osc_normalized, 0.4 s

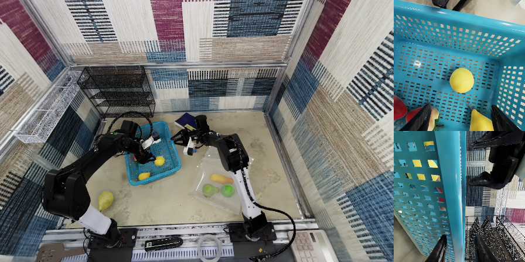R 440 47 107, -19 98 -9, 1 9 100, 34. L 349 161 129, 23 -40 -89, -86 -51 1, 72. Camera -110 -75 883, 62 -1 -79, -4 -100 -2

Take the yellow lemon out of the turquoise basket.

[0.000, 0.000, 0.000, 0.000, 0.000, 0.000, 0.27, 0.029, -0.061, -0.221, 0.002, 0.005, 0.000, -0.55]
